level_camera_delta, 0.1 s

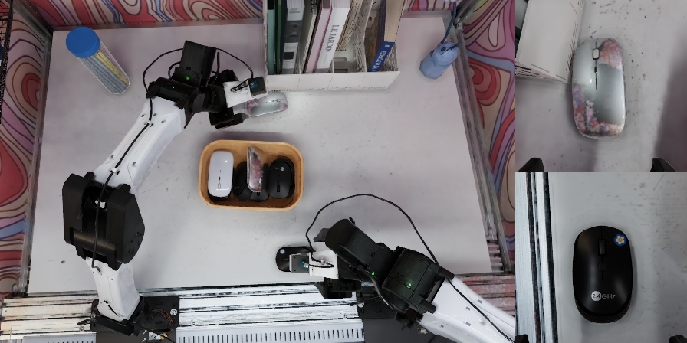R 131 744 -26, -43 90 1, 2 0 100, 84. L -41 745 339, 54 79 28, 19 21 -96, 69. Camera 834, 0 97 22, 100 0 0

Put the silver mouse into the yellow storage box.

R491498496500498505501 L500500500500500500501
